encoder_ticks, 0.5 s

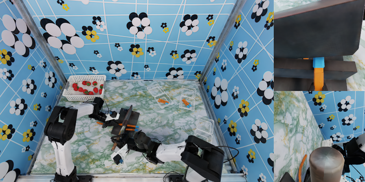R joints 62 91 30 49 -11 -75, 182 88 157, 30 93 -22, 34 10 93, 15. L joints -13 118 70 -40 60 88, 313 84 60, -19 -84 -50, -98 21 2, 11. Camera -91 -39 909, 62 0 -78, 0 -100 -1
2750,3088,2392,2605,1928,1191,15,1900,3394,2841,1596,2729,3049,11

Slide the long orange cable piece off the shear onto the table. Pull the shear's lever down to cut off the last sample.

2593,3049,2547,2697,1911,1687,9,1976,3404,2900,1450,2659,3171,6
